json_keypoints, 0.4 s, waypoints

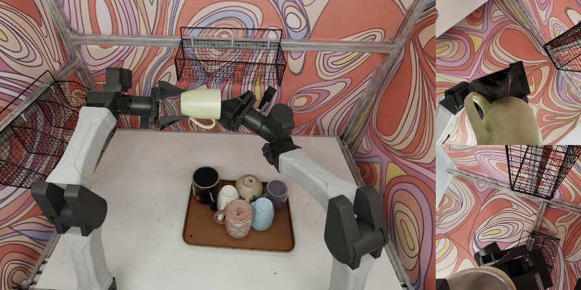R 441 40 385, 46 84 27, 35 10 -93, 39. L 423 114 414, 22 -95 -22, 81 5 59, 66. Camera -85 -11 790, 69 5 -72, 6 -100 -1
{"right": {"points": [385.6, -61.0, 353.3, 431.0, 37.3, 412.8, 451.4, 43.5, 357.9]}, "left": {"points": [396.1, 227.6, 440.5, 457.8, 116.0, 439.7, 388.2, 111.4, 388.7]}}

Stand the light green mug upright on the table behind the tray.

{"right": {"points": [387.8, -61.1, 352.6, 435.1, 36.7, 411.6, 455.3, 42.4, 356.2]}, "left": {"points": [396.1, 227.7, 440.5, 441.3, 114.9, 427.7, 404.6, 112.5, 400.8]}}
